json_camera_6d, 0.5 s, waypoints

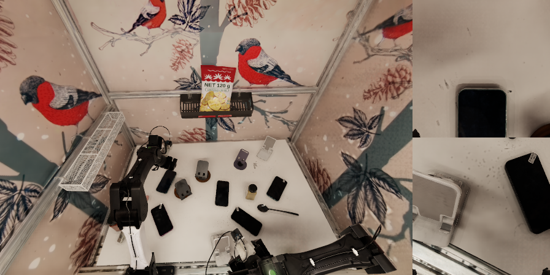R 142 433 619, -14 22 97, 85 -47 23, 92. L -222 150 932, 14 34 93, 95 21 -22, 92. Camera 893, -1 -69 -72
{"right": {"position": [0.142, 0.433, 0.619], "rotation": [-0.505, -0.855, 0.119, 0.852, -0.473, 0.225], "gripper": 0.092}, "left": {"position": [-0.222, 0.150, 0.932], "rotation": [0.270, -0.916, 0.296, 0.953, 0.211, -0.216], "gripper": 0.092}}

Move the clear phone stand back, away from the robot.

{"right": {"position": [0.082, 0.456, 0.591], "rotation": [-0.143, -0.967, -0.212, 0.974, -0.175, 0.144], "gripper": 0.093}, "left": {"position": [-0.222, 0.148, 0.934], "rotation": [0.273, -0.920, 0.280, 0.951, 0.214, -0.223], "gripper": 0.093}}
